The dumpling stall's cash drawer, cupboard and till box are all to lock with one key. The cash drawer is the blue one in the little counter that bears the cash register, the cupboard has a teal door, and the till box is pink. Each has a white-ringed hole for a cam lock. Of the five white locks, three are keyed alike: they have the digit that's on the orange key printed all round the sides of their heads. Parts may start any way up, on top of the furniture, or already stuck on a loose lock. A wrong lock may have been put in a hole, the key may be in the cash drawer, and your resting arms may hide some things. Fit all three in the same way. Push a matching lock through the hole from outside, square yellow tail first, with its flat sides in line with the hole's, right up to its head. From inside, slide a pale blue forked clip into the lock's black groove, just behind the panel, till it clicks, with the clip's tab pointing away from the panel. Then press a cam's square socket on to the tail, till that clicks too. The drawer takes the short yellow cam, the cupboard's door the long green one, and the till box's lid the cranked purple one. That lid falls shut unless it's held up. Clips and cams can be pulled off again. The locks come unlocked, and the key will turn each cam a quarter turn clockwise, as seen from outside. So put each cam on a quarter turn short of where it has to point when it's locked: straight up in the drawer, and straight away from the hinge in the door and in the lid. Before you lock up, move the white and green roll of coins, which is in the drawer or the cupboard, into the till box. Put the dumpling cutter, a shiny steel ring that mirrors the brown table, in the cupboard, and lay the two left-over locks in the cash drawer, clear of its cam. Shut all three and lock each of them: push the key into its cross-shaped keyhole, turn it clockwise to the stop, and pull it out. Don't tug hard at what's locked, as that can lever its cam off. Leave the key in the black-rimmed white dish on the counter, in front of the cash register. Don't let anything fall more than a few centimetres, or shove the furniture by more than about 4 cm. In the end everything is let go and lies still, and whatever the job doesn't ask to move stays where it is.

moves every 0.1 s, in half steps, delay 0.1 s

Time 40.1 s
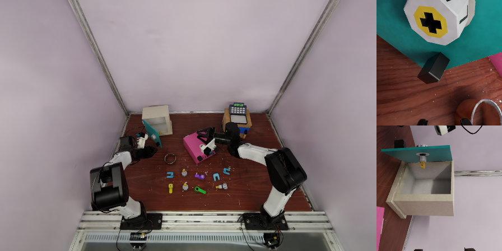C549 R509668377406514531490401512032 L445700370552566554583446486027

L505448460417420532516
L500430461424418549516
L494412478447418568509
L482404492464418581500
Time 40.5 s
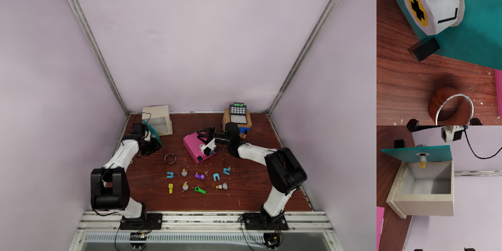C549 R509668377406514531490401512032 L453686369524590537587463533043

L470418513481420583500
L463428528496422581500
L456448528505432569500
L458458527513442557500
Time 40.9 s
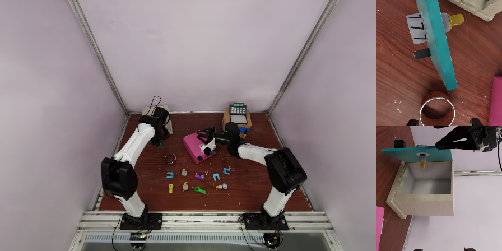C549 R509668377406514531490401512032 L457674376484593534580492559043

L463472517511458542500
L474480515509472532500
L479486515508484518500
L481488518508490509500
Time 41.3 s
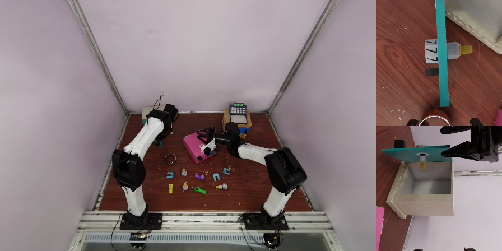C549 R509668377406514531490401512032 L455673379468589533571500570043

L481486516507494508500
L487486514507494508500
L486486513507494508500
L486488513507496508500
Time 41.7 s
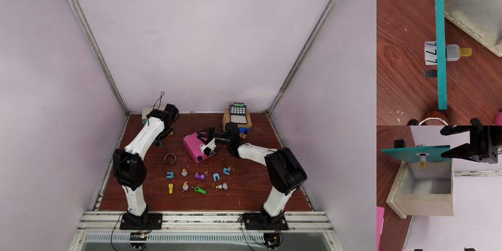C549 R509668377406514531490401512032 L456673379468589533571499570043

L485488511505496509500
L485488511505496509500
L484490509505496509500
L487494505502496508500
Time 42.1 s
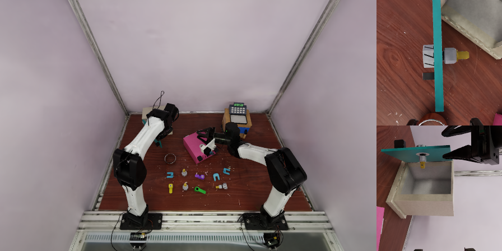C549 R509668377406514531490401512032 L455672380466587535571499571043

L491496501
L496498500
hold
hold
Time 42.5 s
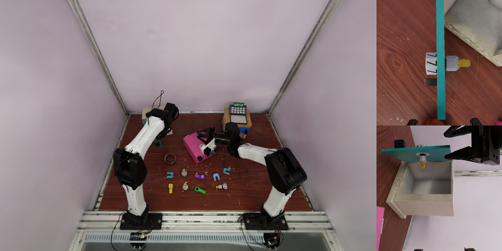C549 R509668377406514531490401512032 L454672381464586535570500572043

hold
hold
hold
hold
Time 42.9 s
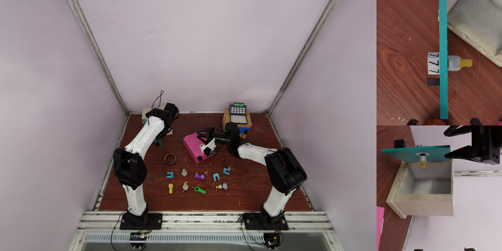C549 R509668377406514531490401512032 L453672380463586535570501572043

L497518506502502496500
L489534513505502497500
L482548520505506497500
L479546524505512497500
L480526514505536497469
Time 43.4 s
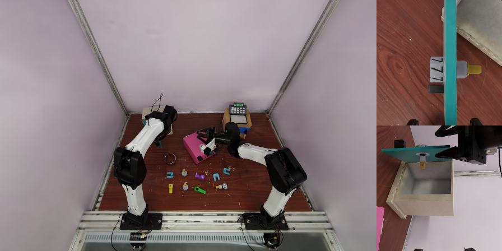C549 R509668377406514531490401512032 L450679382462586533569502572043

L480514498505558497469
L474498478505576497483
L469484474509586495500
L464482477506592494500
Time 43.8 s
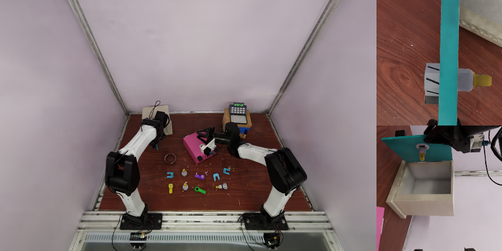C549 R509668377406514531490401512032 L442684377472588539585504553012

L464488482501596495500
L464492486502598496500
L466496485504598495500
L465494488508598493500
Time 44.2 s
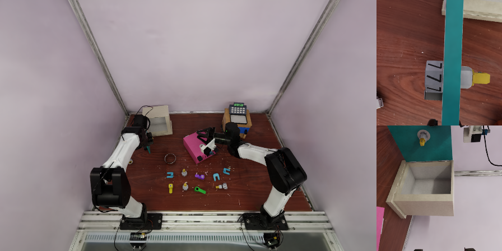C549 R509668377406514531490401512032 L430684373490590543598502518012

L465492492509598492500
L467490499511596491500
L466488506509594492500
L469486518511586491500
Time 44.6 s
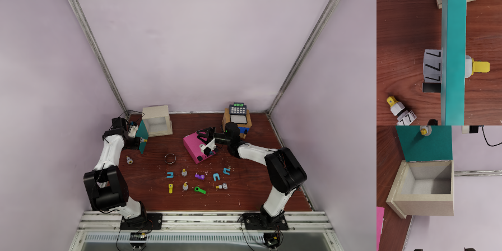C549 R509668377406514531490401512032 L417684371509590542598499482012

L471484522511576491500
L482484524512556493500
L487484526513538495500
L501482525516526495500
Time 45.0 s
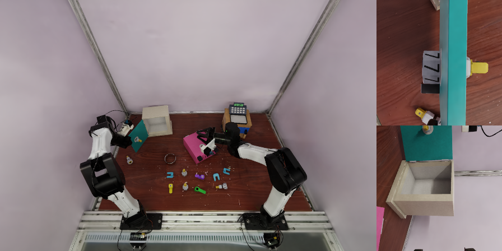C549 R509668377406514531490401512032 L409684375520590539591498459012

L504480528519518496500
L509482523517514497500
L510484522516510495500
L511484519515510494500
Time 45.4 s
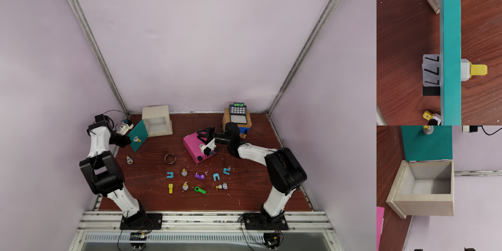C549 R509668377406514531490401512032 L408683376521590539589499455012

L511484519515508494500
L511484519513508495500
L511486519513508495500
L509486516511506496500
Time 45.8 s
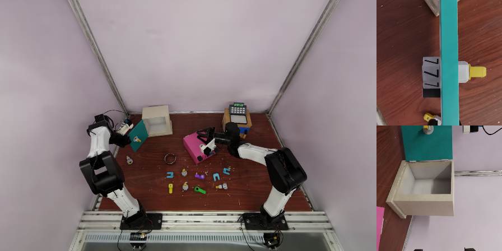C549 R509668377406514531490401512032 L408683377522588541589500453012

L507490512510504497500
L506494506505502497500
L503496501
hold
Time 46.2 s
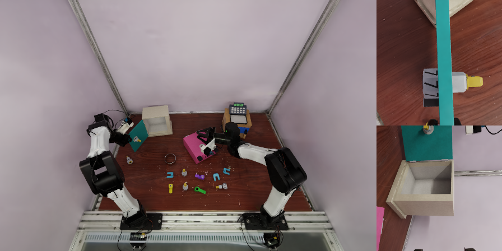C549 R509668377406514531490401512032 L409681379525586544588500452012

hold
hold
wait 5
L501502497498500501516
L501500497498500501516
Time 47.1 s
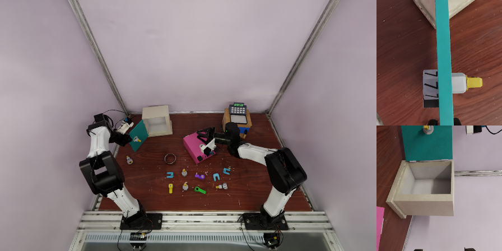C549 R509668377406514531490401512032 L409681379525586544588500452019

L501500497498500501508
hold
hold
hold
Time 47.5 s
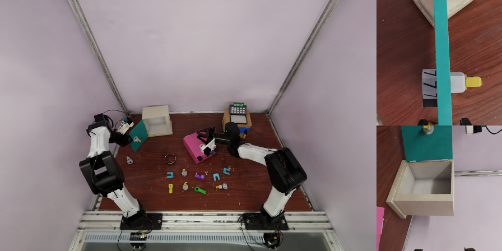C549 R509668377406514531490401512032 L409682378525586544588499452027

L502490480495500499500
L505480465488502495500
L501462458491502496500
L496442461494502497500
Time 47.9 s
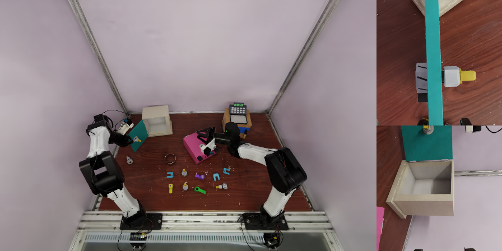C549 R509668377406514531490401512032 L409681375526588540587496452027

L496434472
L499432482499500498500
L503442494502500499500
L502456499504500500500
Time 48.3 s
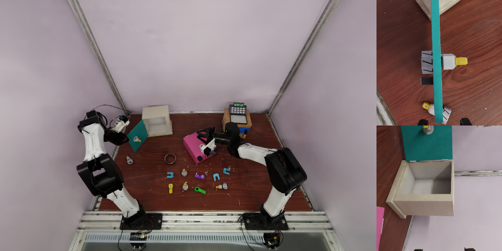C549 R509668377406514531490401512032 L408670373525588541588497452027

L499472505505500501500
L495482512506500503500
L494486513508502502500
L495488512507500500500
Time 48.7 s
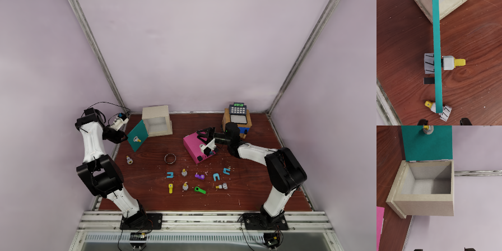C549 R509668377406514531490401512032 L407668373525587542588498452027

L496490509
L498490508
L498492508
L499490510
L498492508
L498492508
L500496504
L500498504
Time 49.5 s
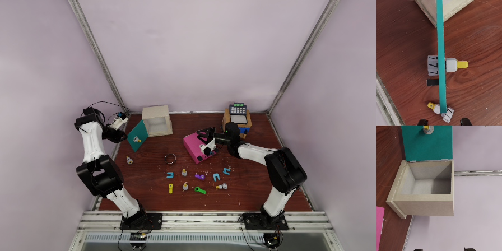C549 R509668377406514531490401512032 L407666374524586544588500452027

hold
hold
hold
hold
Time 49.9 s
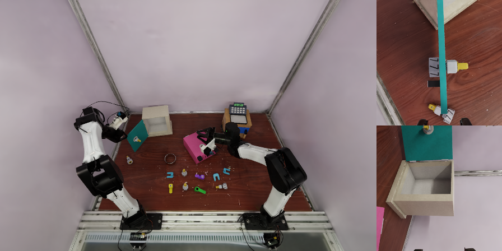C549 R509668377406514531490401512032 L407666374525586544588500452027

hold
R497498495487508501500
R493496488471516503500
R502510483448526502500
R507518468432532503500
R516528460420540502529
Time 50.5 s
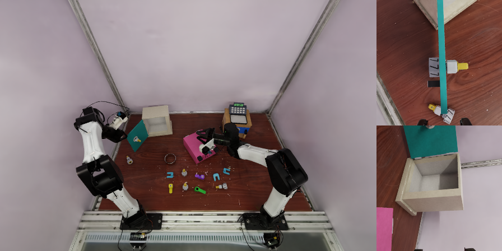C549 R509670376409520537492405531032 L407666374525586545588500452027

R523538456413546502529
R527546452410552504515
R533550449410556504500
R537552444412560505500
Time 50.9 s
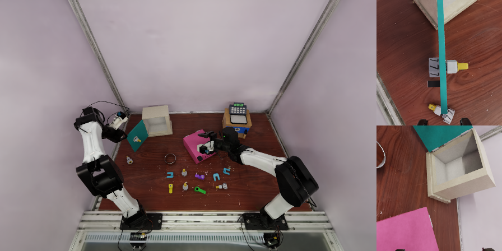C549 R512675369419536545504425567060 L407666374525586545588500452027

R542552441417564504500
R547552438421568504500
R552552435424572505500
R559552431429578505500
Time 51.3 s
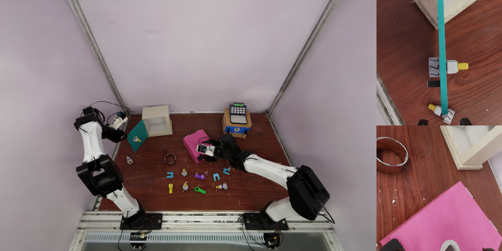C549 R516681359432554550528455585060 L407666374525586544588500452027

R566554427433582504500
R573554423438588504500
R581552420444592503500
R588550416451596503500
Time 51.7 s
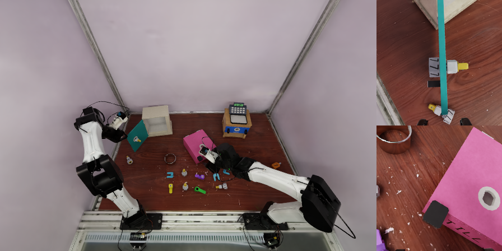C549 R523688346451569553559482579060 L407666374525586544588500452027

R596548414458600504500
R597542416469598506500
R596534419480596509500
R578522431490580511500
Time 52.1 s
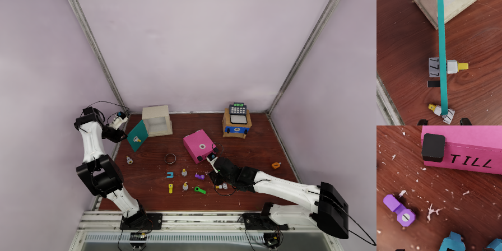C549 R533694331472579555587497550060 L407666374525586544588500452027

R563512445498564513500
R538516471499542510500
R521524488499524505500
R515538503496512498500
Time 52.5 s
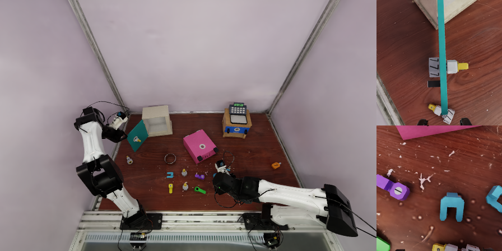C549 R538696324480579557596503529060 L407666374525586544588500452027

R514550508492504491500
R511540507495502491500
R506522506
R500508500
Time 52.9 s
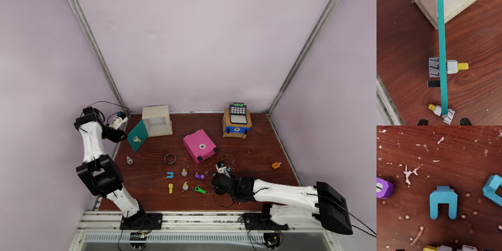C549 R539702325485582555597500526060 L407666374525586544588500452027

R500504500
R502506499
R503506498
R503504498
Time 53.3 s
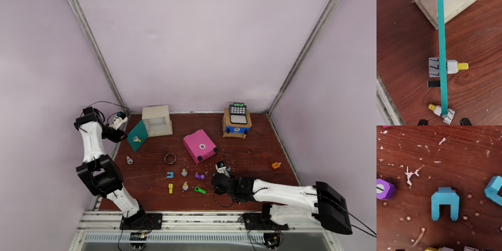C549 R539702325484582555596501527060 L407666374525586544588500452027

hold
hold
hold
R491508512502498503500
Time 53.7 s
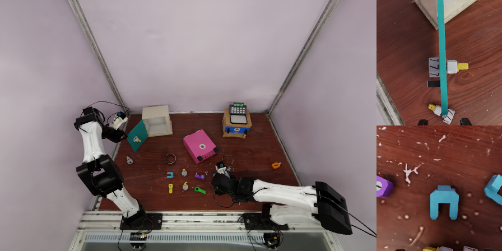C549 R539703324484582555596500528060 L407666374525586544588500452027

R480518525502496508500
R479530535501496506500
R479536535
R481528527
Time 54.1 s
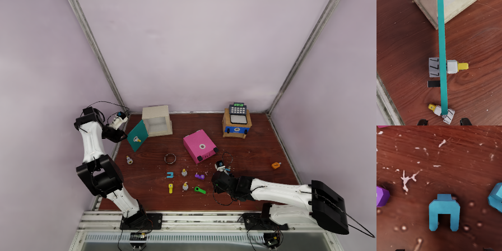C549 R538707329483582555596501528060 L407666374525586544588500452027

R483522522
R485518518502498503500
R488520516
R493516511
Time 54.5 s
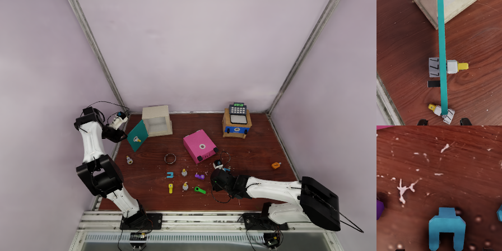C549 R537711332482581555596502529060 L407666374525586544588500452027

R496516509500502500500
R500516507
R501520506498502497500
R506522506
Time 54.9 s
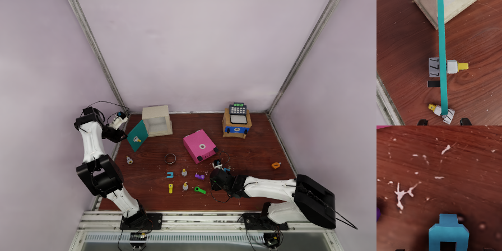C549 R537713333482581555596501528060 L407666374525586544588500452027

R503516505
R501510502
R498506501
R498504501
